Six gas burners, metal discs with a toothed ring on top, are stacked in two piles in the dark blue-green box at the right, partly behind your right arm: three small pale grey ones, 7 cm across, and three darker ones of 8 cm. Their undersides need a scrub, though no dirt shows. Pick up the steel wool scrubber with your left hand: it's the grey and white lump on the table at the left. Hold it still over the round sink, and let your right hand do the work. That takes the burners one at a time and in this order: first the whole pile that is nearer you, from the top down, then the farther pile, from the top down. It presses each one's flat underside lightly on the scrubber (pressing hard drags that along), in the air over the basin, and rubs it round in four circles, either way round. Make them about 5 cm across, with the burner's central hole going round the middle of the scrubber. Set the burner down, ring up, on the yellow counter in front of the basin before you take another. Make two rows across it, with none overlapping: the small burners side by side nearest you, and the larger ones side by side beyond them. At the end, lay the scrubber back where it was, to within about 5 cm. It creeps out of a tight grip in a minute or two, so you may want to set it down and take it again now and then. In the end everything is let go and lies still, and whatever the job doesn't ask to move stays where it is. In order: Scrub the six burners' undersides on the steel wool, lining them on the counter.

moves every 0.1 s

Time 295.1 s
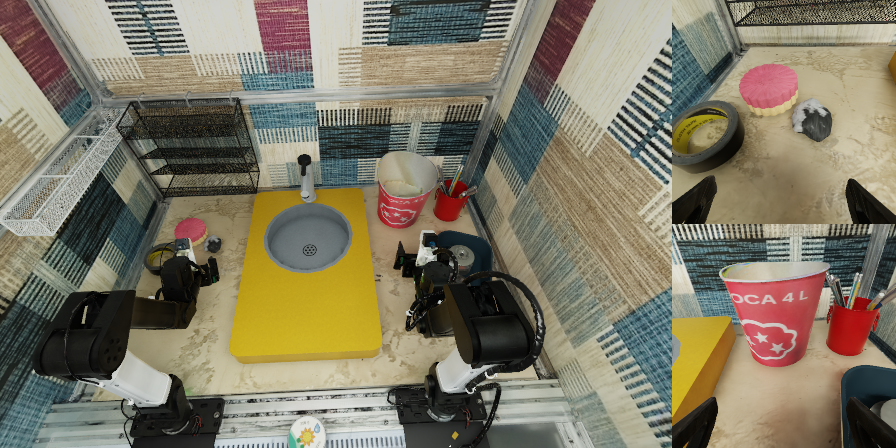C550 R553679387502514599600503497093 L389693381471543586596510527093

R504499497495501501500 L501502505495500498500
R508499495491502502500 L501503509490500496500
R517497490483504503495 L502504519480499492500
R522499488475505505495 L503505526473499488500
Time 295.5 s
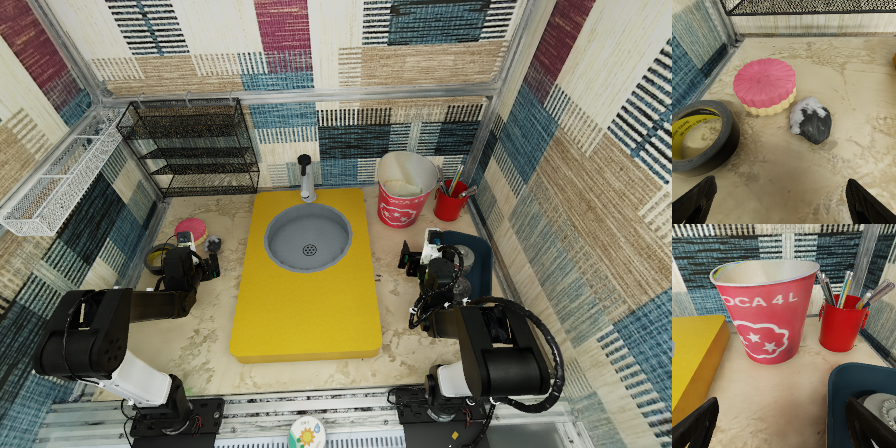C550 R557675385506520598600503493090 L390692386473551581596510526093

R525509484466506506494 L503512526466499485493
R524522479459506508500 L504526518458498483493
R523535473453505509495 L505538507453498482493
R522540468451505510500 L507539502451499482500
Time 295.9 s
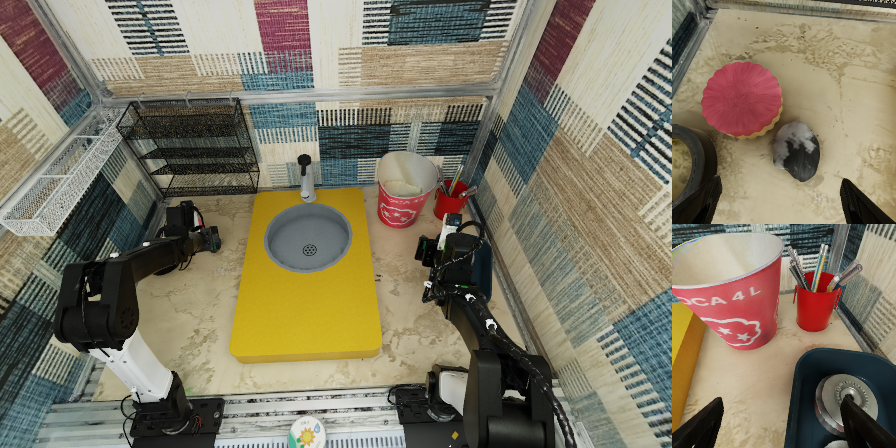C550 R568671383513546588599504483083 L390691401481576562597504525084

R522536464453506510494 L507535496453499483495
R520532464454505510500 L507531492455498483500
R519531463456505510495 L507528485461498486500
R519527463457505510500 L506525480467498488500
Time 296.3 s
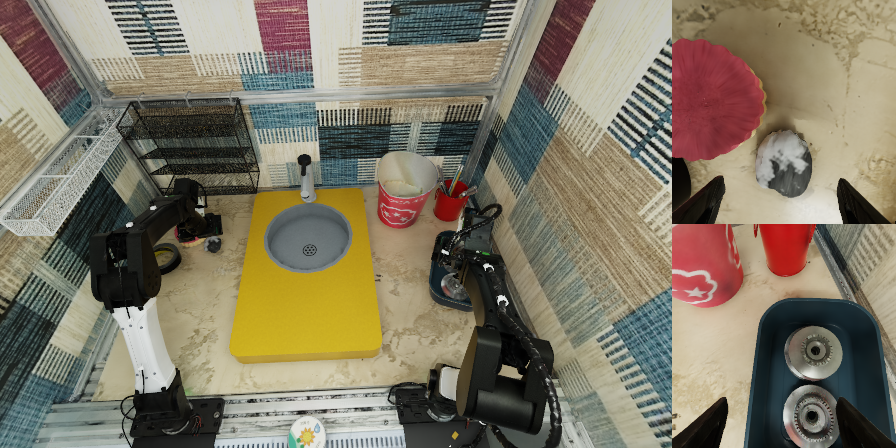C550 R577677377515578561596503473077 L391697408493594534597499525080

R515524464462504509495 L505526478475498491500
R512520466466503508500 L503527484483498494500
R507516470472502507500 L501527489489499496500
R505511475477502505500 L500527494493499497500
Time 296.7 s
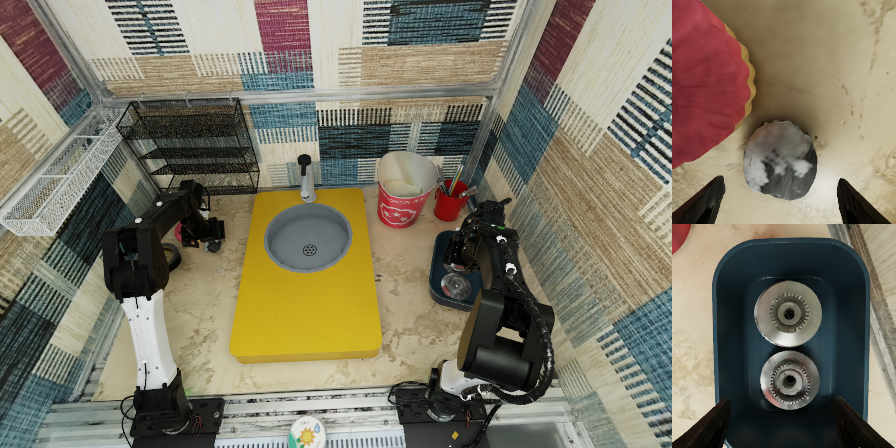C550 R582681371512592537595501467073 L392703406497598520597497525080

R501506481485500504500 L499518497495499498500
R499503485490500502500 L498511498497498498500
R499501489494500501500 L498507498498498499500
R499500493496500501500 L498505499
